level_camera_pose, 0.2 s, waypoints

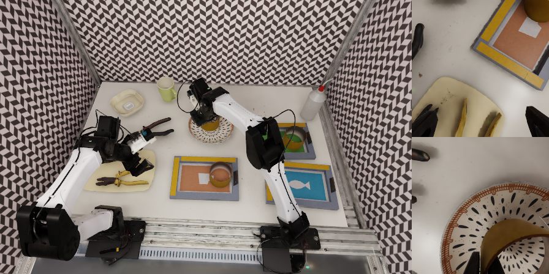R -27 839 639, -22 92 32, 84 0 55, 7. L -227 788 431, 48 83 30, 54 -1 -84, 88. Camera 926, -1 84 55, 100 1 0
R493710410478592532584500555007 L443697358548583530554499416088

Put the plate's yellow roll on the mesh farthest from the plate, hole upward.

R495700409479593531584500555001
